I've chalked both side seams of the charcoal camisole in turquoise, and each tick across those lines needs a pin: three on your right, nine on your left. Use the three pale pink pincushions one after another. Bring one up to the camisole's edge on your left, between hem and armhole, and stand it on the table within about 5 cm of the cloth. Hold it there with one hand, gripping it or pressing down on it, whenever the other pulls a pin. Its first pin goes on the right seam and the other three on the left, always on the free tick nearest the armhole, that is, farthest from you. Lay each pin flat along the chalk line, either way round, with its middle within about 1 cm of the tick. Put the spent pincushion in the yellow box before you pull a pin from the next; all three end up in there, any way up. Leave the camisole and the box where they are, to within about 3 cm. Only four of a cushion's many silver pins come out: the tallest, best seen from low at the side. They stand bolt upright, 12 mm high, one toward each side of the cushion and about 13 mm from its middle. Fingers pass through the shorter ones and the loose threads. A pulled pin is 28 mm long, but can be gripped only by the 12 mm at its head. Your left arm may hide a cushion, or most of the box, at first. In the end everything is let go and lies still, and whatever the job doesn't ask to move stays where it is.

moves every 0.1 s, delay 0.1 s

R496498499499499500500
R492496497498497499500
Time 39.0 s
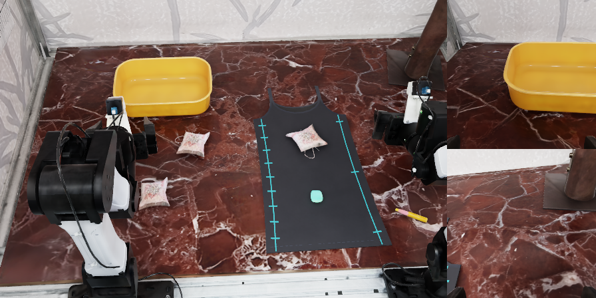C552 R602702433498540591600506499094 L444696421486523596599503513094

R483490494496494498500
R473482492494491497500
R463482490492487496500
R459486488490486495500
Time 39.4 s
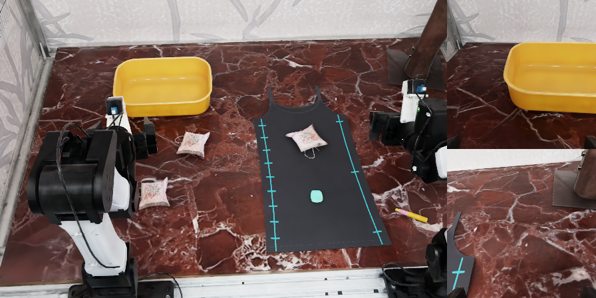C552 R598701431495543590600506503094 L444696421486523596599503513094

R461495486488487494500
R461504483486487494500
R461506483486487493500
R462505484488488493500
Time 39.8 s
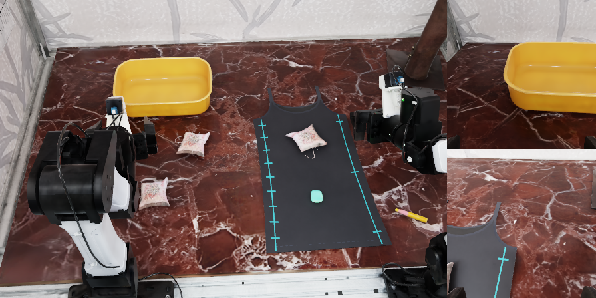C552 R585696428483550585598503518094 L444696421486523596599503513094

R462505484489487493500
R462507485489487494500
R464508486490488494500
R468512488490489494500
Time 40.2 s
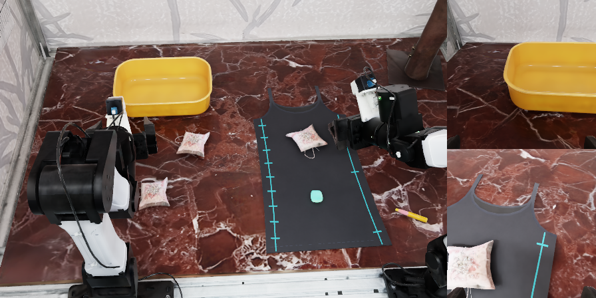C552 R570698423472562574594501534094 L444696421486523596599503513094

R474514489491491495500
R480512492493493495500
R483509494495494496500
R484505496497494497500
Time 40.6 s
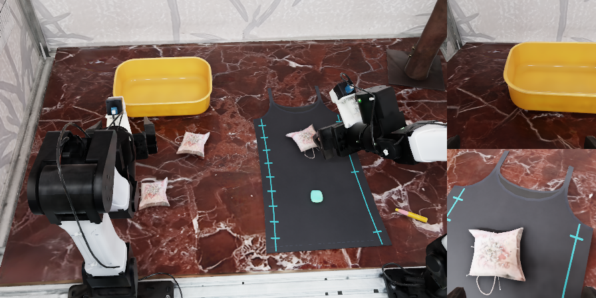C552 R562702419469569565590501543094 L444696421486523596599503513094

R488502499498495498500
R489501499498496498500
R489501500498496499500
R487501499498496499500
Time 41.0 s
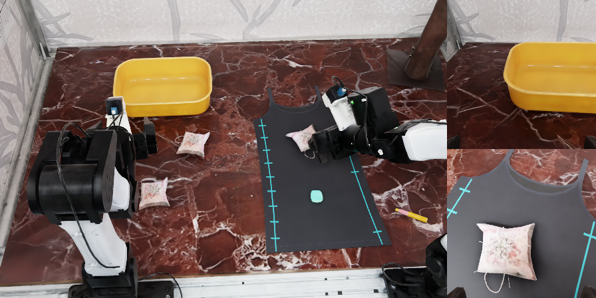C552 R559704418468572562589500546094 L444696421486523596599503513094

R488502499498496499500
R488501498498496499500
R491500499499497499500
R492498500499497499500
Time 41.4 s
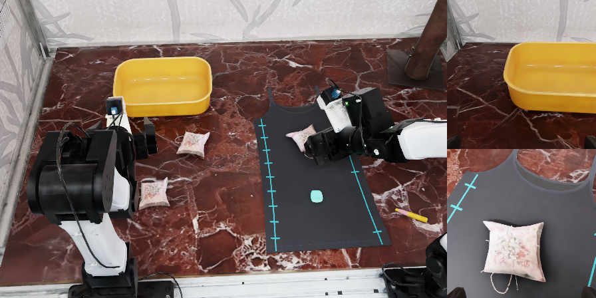C552 R557706417467573560588500548094 L444696421486523596599503513094

R494498501
R494497501
R495498501
R495498501
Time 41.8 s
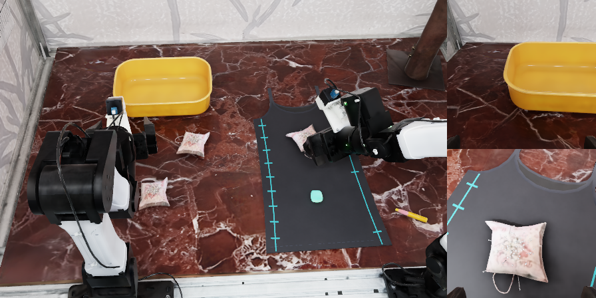C552 R557706417467573560588500548094 L444696421486523596599503513094

R495498501
R496499500
R498500499
hold
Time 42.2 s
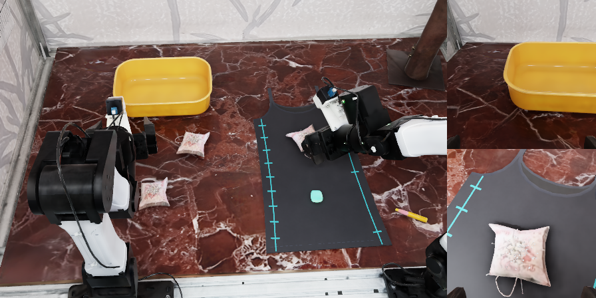C552 R556705418467574559587500549094 L444696421486523596599503513094

hold
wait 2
R497501504
R494503508
R488506517
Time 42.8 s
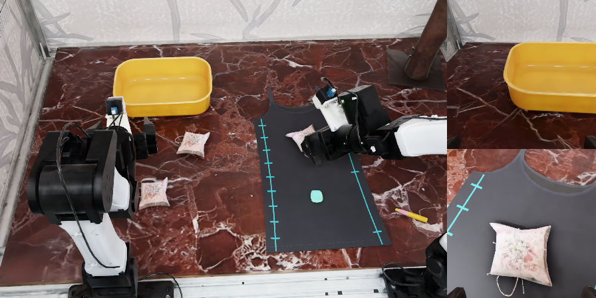C552 R555706418467574558587500550094 L444696421486523596599503513094

R484507522501501501500
R487502520502502502500
R490505516503502502495
R493507513503502502495
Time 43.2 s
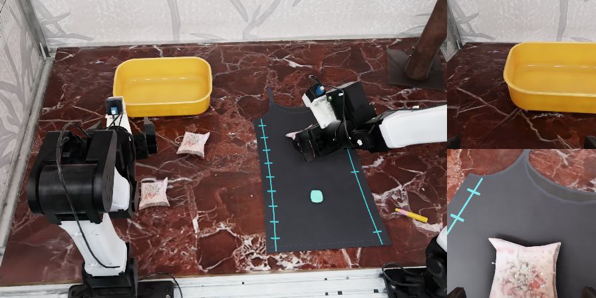C552 R552709422467576556586500551093 L444696421486523596599503513094

R494510512503502502500
R496509509503502502500
R497505508503502502500
R498503506503502502500
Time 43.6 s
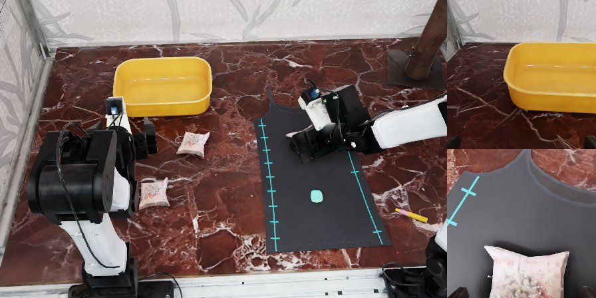C552 R550714424467576556586500551089 L444696421486523596599503513094

R500506504503502502500
R501507503502502502500
R502510501501502501500
R503512499
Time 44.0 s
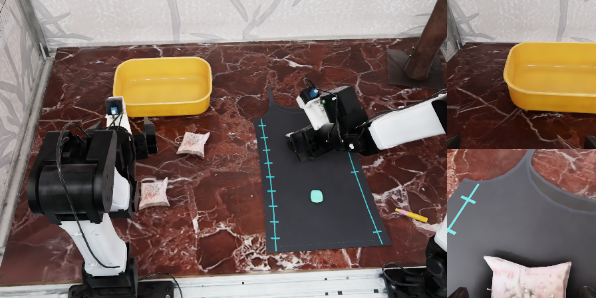C552 R549714426466574558586500551089 L444696421486523596599503513094

R504511498
R504508498
R504506498
R504505498
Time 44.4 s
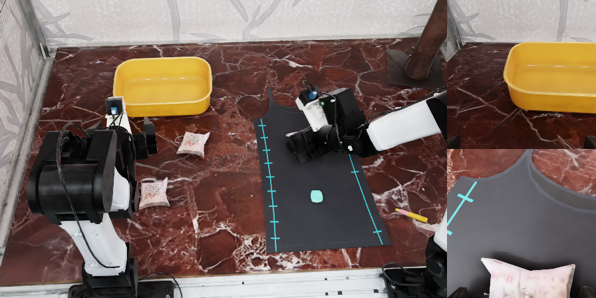C552 R549716426466574558586500551089 L444696421486523596599503513094

R505506497
R505506497
R504505497
R503503499
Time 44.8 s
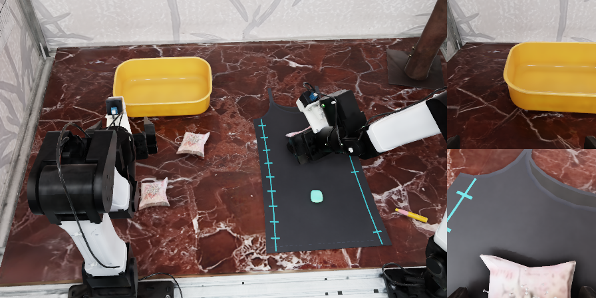C552 R549717426466574558586500551089 L444696421486523596599503513094

R502502500
R502502500
R502502500
R502502500
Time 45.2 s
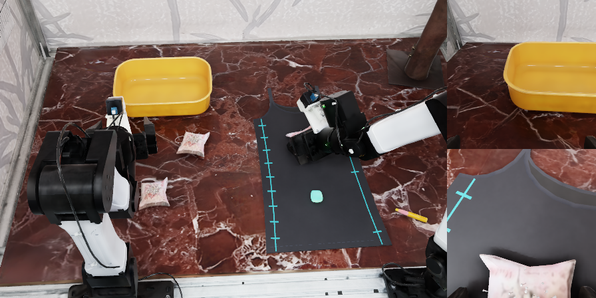C552 R549717426465573559587501550089 L444696421486523596599503513094

R502502499
R502502499
R502502499
R502502499
R502502499
R501502499
R501501499500501499460
R502501499500501499460
R500501498499500500473
R500500498499500500482
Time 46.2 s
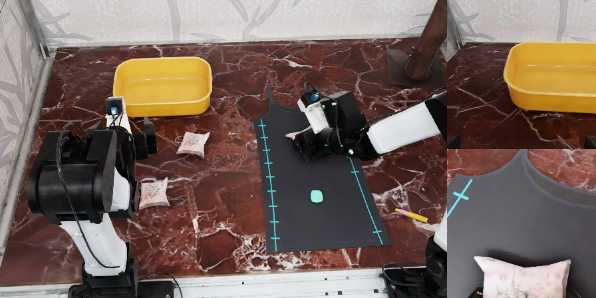C552 R550717426466573560587500549062 L444696421486523596599503513094

R500500499499500500482
R500499499499500500482
R500492499
R500486499
R499470497499499500490
R497455496500498500490
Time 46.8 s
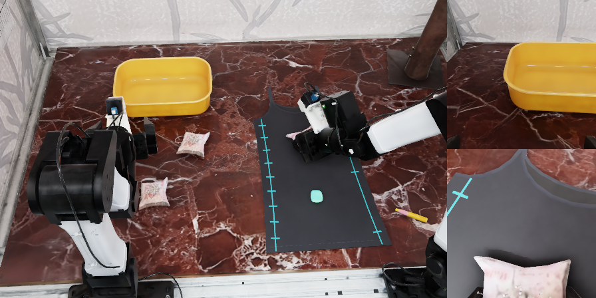C552 R550717425467574558587500549062 L444696421486523596599503513094

R483452490502492501490
R469454486504487503490
R467466484504486503490
R466477480503484503490
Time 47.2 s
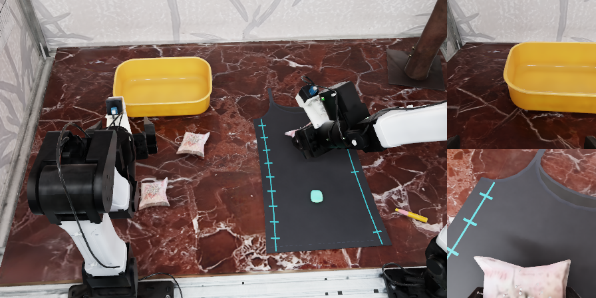C552 R547709420466576555584500554062 L444696421486523596599503513094

R463478480504482504490
R460477479505481505490
R457476477505480506490
R456476476505479507490
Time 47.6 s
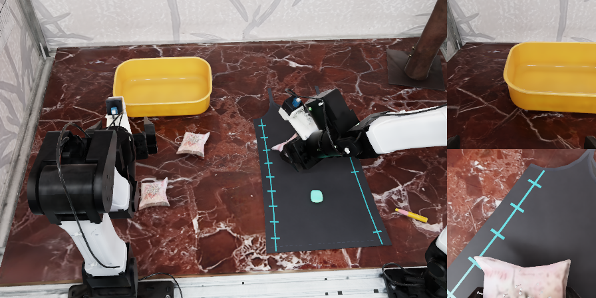C552 R539710412460578547576499565062 L444696421486523596599503513094

R457476478505480507490
R456477477505479507490
R454477476505479507490
R454478478505480507490
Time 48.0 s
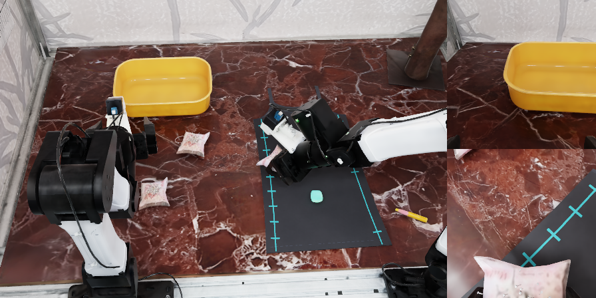C552 R529710403451578539563500578062 L444696421486523596599503513094

R453481477504479507490
R455485477503480507490
R459485480503482507490
R464490485503485507490
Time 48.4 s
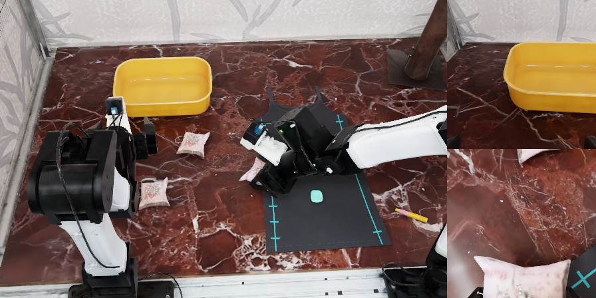C552 R519710394445578530548500588062 L444696421486523596599503513094

R469492491504487508490
R472494495504489508490
R476490498504492508490
R479489500504494509490
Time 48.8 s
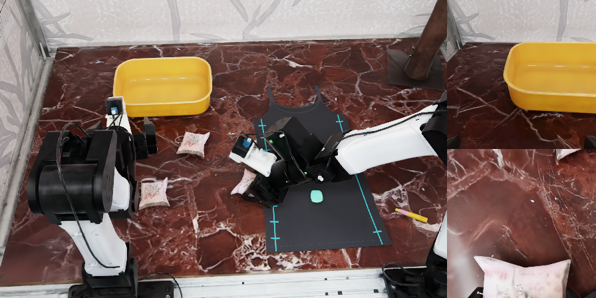C552 R515713390443579524541501591062 L444696421486523596599503513094

R481490502504495509490
R483492502504495508490
R486496501503495507490
R487496500502495506490
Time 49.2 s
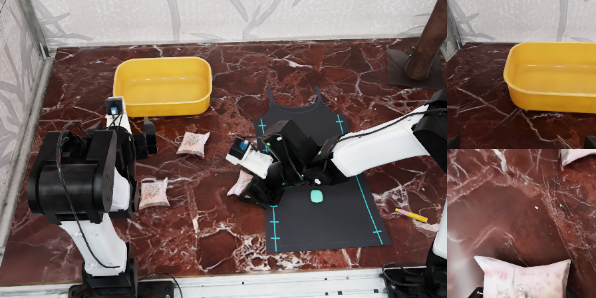C552 R513715390441577525539500592062 L444696421486523596599503513094

R487496500502495506490
R487495500502495506490
R488493500503496507490
R488491500503496507490
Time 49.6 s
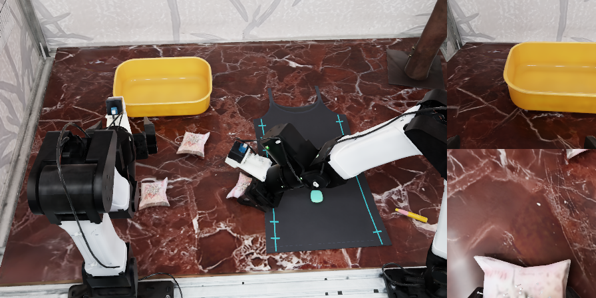C552 R512718390441577524539500592062 L444696421486523596599503513094

R489490499502496506490
R490490499502496505490
R490490499502496505490
R490490499502496505490
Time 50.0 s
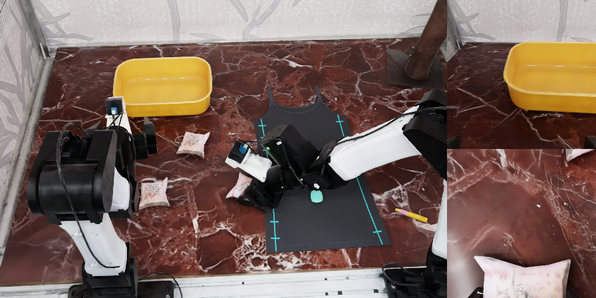C552 R512718390440576525539500592062 L444696421486523596599503513094

R490491499501496505490
R492492499501497504490
R495494500501498502490
R497496501
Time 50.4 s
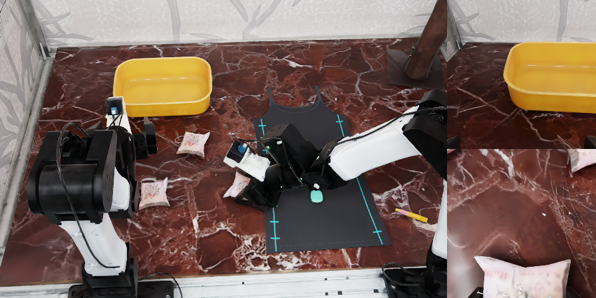C552 R510716390437574524536501593062 L444696421486523596599503513094

R498497501
R498497501
R498497502
R498497502
R498497502
R499497502
